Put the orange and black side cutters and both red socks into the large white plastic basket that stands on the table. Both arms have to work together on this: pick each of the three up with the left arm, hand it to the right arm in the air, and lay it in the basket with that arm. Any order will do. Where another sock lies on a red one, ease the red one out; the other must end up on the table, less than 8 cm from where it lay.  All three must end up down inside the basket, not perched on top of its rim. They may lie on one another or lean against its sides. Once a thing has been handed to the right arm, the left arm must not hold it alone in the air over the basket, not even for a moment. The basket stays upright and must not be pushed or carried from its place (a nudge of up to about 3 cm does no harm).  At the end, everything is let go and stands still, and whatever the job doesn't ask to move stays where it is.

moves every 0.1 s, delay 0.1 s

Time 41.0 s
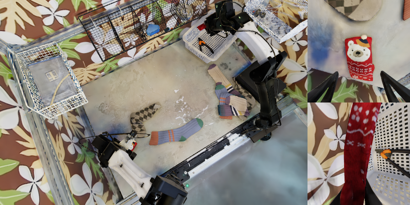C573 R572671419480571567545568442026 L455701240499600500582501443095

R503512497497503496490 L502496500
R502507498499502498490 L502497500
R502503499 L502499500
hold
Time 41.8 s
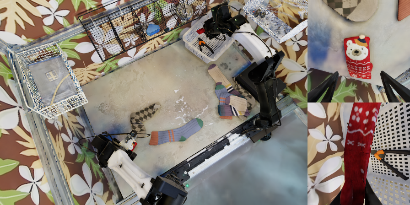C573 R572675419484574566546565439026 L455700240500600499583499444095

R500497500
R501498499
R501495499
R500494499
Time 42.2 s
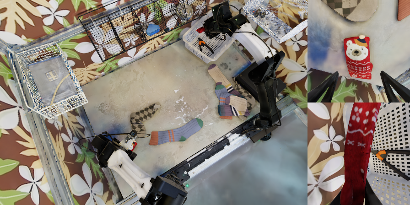C573 R572675419484574566546565439026 L455700240501600499582499443095

R500495500
R500498500
hold
hold
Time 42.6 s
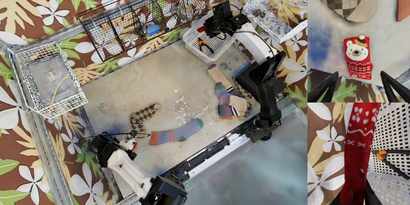C573 R572674418484573566545565439026 L455700240501600500582499443095

hold
hold
hold
hold
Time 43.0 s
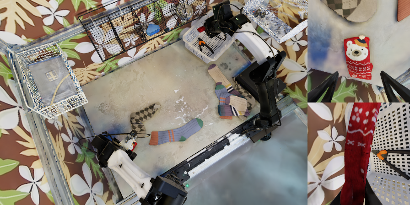C573 R572674418484573566545565439026 L455700240501600500582499443095

hold
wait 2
R500506501500500500506 L500505500
R500512503 L500510501500501500500
R499528506 L500520501
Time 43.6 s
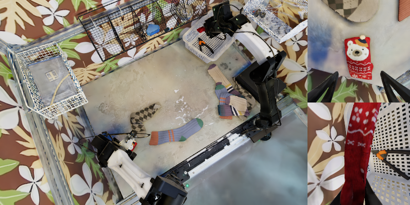C573 R572676418484573566545565439026 L454701240500600500582500443095

R498539510 L502530500499502499500
R497549513 L505535498
R496550516 L505533499
R496546518502499502500 L503526499
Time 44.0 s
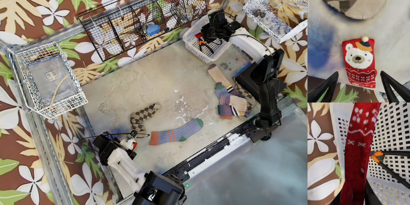C573 R572688419484574565546564438026 L454709240501600499582498442095

R497549518 L502520500
R499549515 L502516499
R501551510497499499500 L504513499
R502545505497499498500 L505510498
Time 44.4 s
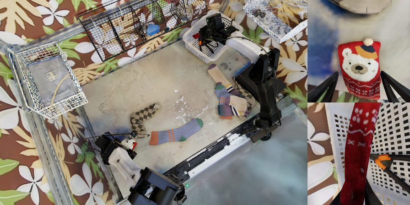C573 R571694423483571568544568441026 L453713241500600500582500442095

R502538504497498498500 L506508497
R502533503497498498524 L507507497499501499495
R502529503497498498524 L508507496499501499495
R503531502496498497515 L508506496498501498492
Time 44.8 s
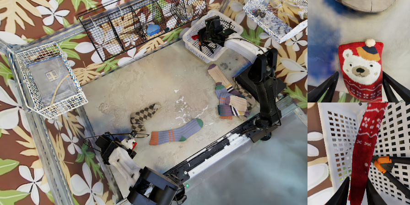C573 R571696424482570569543569442049 L453714241499600501582501442091

R503532500495498497500 L508505496498501498492
R503532500495499497500 L507504496498500498492
R503529500495499497500 L506504496499500499492
R502519499497499498500 L505504497499500499492
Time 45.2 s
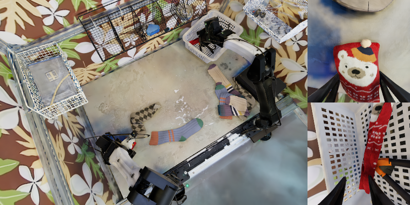C573 R571703424484572567545566440050 L454715240500600500582500442079

R500505500 L505504497499500499492
R499494500 L505504497499500499492
R499493501 L505504497499500499492
R499493501 L504504497499500499492
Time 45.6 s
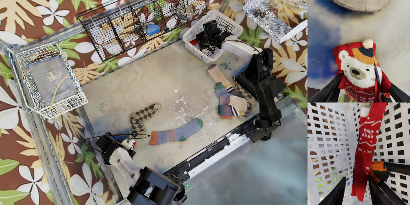C573 R572705424484574566546564439050 L454715240500600500581500442073

R499494501 L504504498499500499492
R499494501 L504504498499500499495
R499494500 L504504498499500499495
R499494500 L504504498499500499506
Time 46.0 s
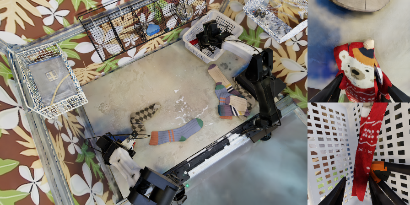C573 R572705424484574566546565439050 L454715240500600500581500442072

R500495500 L504504498
R500495500 L504504498
R500495500 L504504498
R500495500 L504504498
R500496500 L504504498
R500496500 L504504498
R500496500 L504504498
R500496500 L504504498
R500496500 L504504498
R500496500 L504504498
R500497500 L504504498
L504504498
L504504498
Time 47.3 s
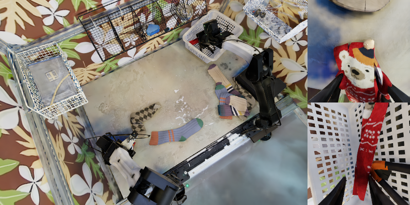C573 R571704424483573566546565440050 L454715240500600500581500442072

L504504498
L504504498
L504504498
L504504498499500499490
L504504498
L504504498
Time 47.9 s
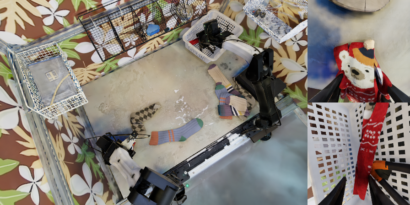C573 R571704424483573566546565440050 L454715240500600500581500442071

L504504498
L504504498
L504504498
L504504498
L504504498
L504504498
L504504498
L504504498
L504504498
L504504498
L504504498
L504504498
L504504498
L504504498
L504504498
L504504498
L504504498
L504504498
L504504498
R500494499 L504501498499500499506
R500487497 L504499498
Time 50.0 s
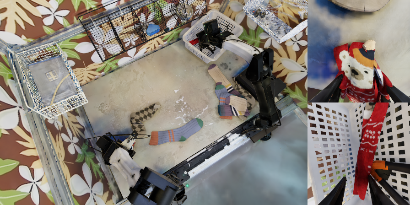C573 R572704424483573566546565440050 L454715240500600500581500442070

R501472494 L504493498
R500456492 L503487498
R500440491 L503478500
R500430492 L504470501
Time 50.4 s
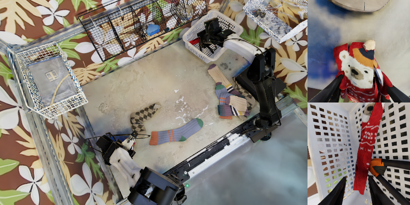C573 R572697422484574565546564439050 L455714240500600500581500442070

R500433490 L504463504
R501441487 L504458507500500501506
R501460485 L504462507
R502473485496500498500 L504469505500499501506
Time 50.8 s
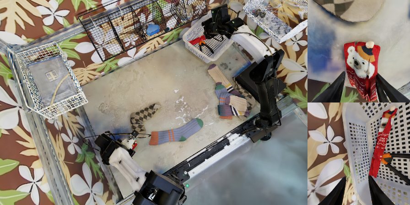C573 R572675422482570569544568442050 L456706241501600500580499441063

R502490488496500497500 L503478502500498500506
R501502491496500497500 L502484501
R500515493495500497500 L499486502500498501506
R499514495496500497500 L498486502
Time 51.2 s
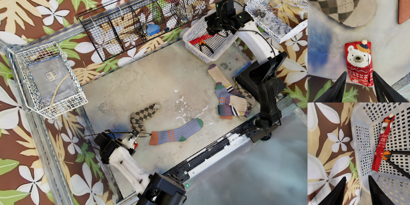C573 R573670420482571568544568441050 L457704241502600498581497441058

R498512497497500498500 L497486503501499502506
R498511497497500498500 L497487503501499502506
R498510499 L498489503501499502500
R498508500 L499492502501499502506
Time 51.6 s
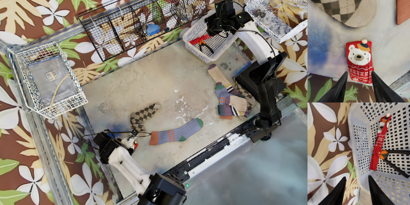C573 R572670418482572567545566440050 L456701242501600499581498441053

R499509501 L500496500
R500508501 L500499500500500501506
R500503501 L499500500500500500506
hold
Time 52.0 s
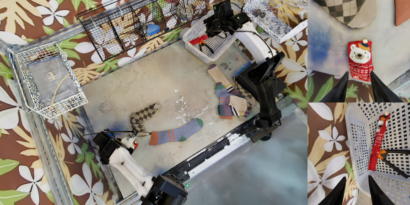C573 R572673418484574565546564439050 L457700242501600500581499442048

R500497501 L499501500500500500506
R500497501
L499501500500500500506
L499501500500500500506
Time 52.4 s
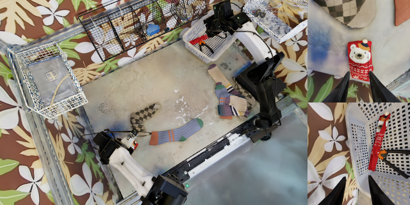C573 R572672419483573566546565439050 L457700242501600499581499442044

hold
L499501500500500500506
hold
L499501500500500500506
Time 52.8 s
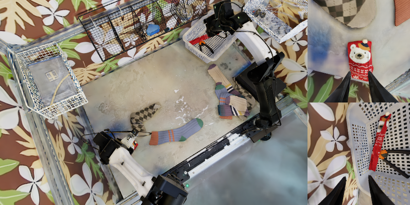C573 R572672419483573566545565439050 L457700242501600499581499442039

L499501500500500500506
hold
L499501500500500500506
hold
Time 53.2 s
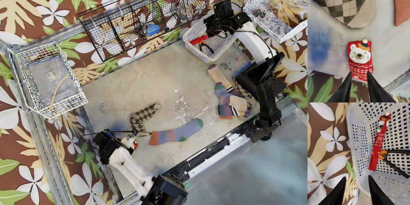C573 R572672419483573566546565439050 L457700242501600499581499442034

L500501501500500500506
L500501501500501500506
hold
L499501500500500500506
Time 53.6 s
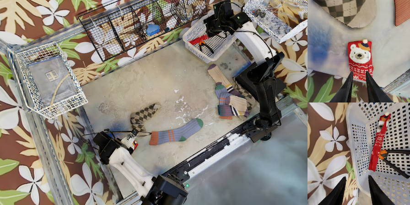C573 R572672419483573566546565439050 L456700242501600500581499442029

hold
L500501500500500500506
L500501500500500500506
hold
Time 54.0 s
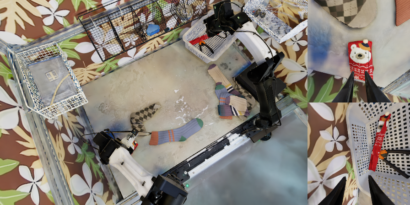C573 R572672419483573566546565439050 L456700242500600500581500442024

L501500499500500500506
hold
L501500499500500500506
L501500499500500500506
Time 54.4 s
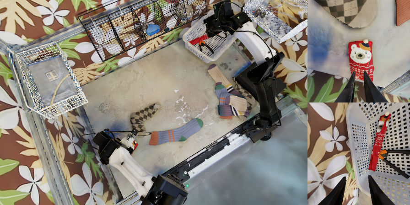C573 R572672419483573566546565439050 L456700242500600500581500442020

hold
L501500500500500500506
hold
L501500499500500500506
